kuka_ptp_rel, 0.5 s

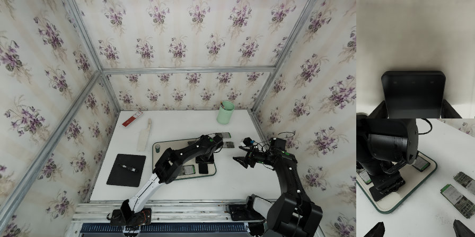R joints -27 65 46 -52 -55 -67, 252 -275 177, 54 65 -54, 77 -64 0, 76. L joints -56 144 127 -71 -2 -52, 278 -102 23, 5 0 -100, -7 -100 0, 57. Camera -123 60 899, 67 -2 -75, -4 -100 -1

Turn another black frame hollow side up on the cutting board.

R: PTP_REL {A1 0.00, A2 0.00, A3 -0.07, A4 0.00, A5 0.00, A6 0.00}
R: GRIP(76.4)
L: PTP_REL {A1 -0.01, A2 1.50, A3 14.70, A4 -13.31, A5 0.31, A6 0.09}
L: GRIP(51.8)
